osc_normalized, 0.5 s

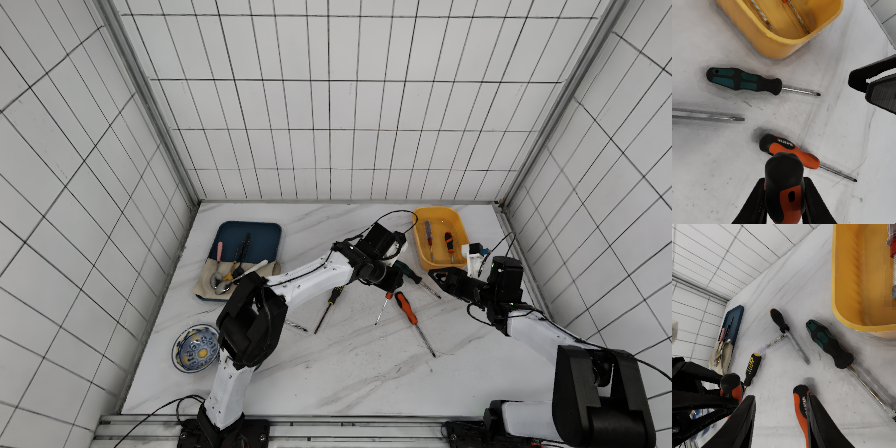R 354 -216 131, 65 63 -42, 15 -65 -74, 37. L 343 -106 120, 20 -58 -79, -63 -70 35, 25. Camera -115 53 891, 65 0 -76, 0 -100 0

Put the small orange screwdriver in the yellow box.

[-0.038, 0.086, -0.016, 0.053, -0.020, 0.038, 0.17, 0.237, -0.105, 0.076, -0.179, 0.103, 0.188, 1.00]
